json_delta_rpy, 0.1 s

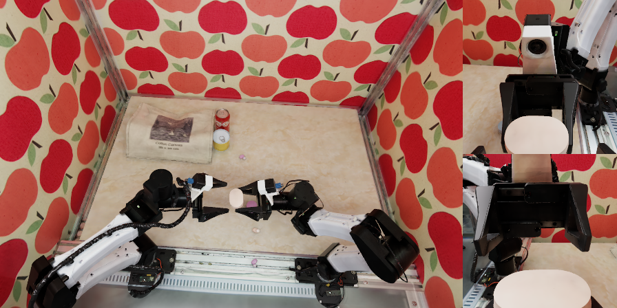R 142 3 213, -8 99 8, 100 8 -2, 59. L 132 50 250, 13 -99 -12, -99 -13 2, 76. Camera -182 24 974, 54 1 -84, 6 -100 2

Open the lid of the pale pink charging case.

{"right": {"grip": 0.48}, "left": {"grip": 0.84}}
